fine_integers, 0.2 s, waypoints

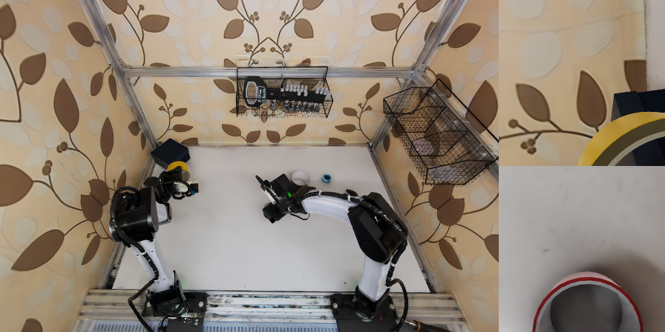R 335 -30 48, 35 29 -89, 64 -76 0, 75. L 471 361 131, 97 -20 -13, -11 11 -99, 10. Camera -138 55 888, 64 1 -77, 1 -100 -1
33511,-3048,4752,-27306,-9964,-6540,7525,47086,36135,13116,-11195,14975,-12258,1002

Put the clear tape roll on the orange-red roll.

35732,-7054,10055,-27875,-8599,-6735,8040,44419,31143,14558,-14699,15432,-13707,0
